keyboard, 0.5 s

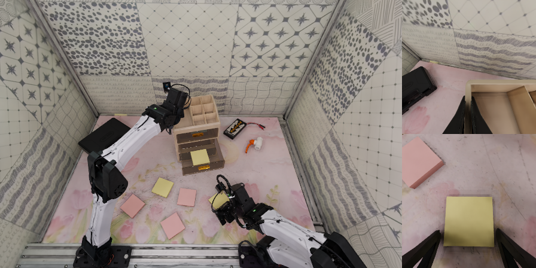R 109 856 301, -34 83 43, 79 0 62, 92. L -133 600 645, -19 52 83, 98 1 22, 9. Camera 872, 1 77 64, 100 -1 0

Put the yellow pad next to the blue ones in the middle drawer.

R> f1 s1 L> x6
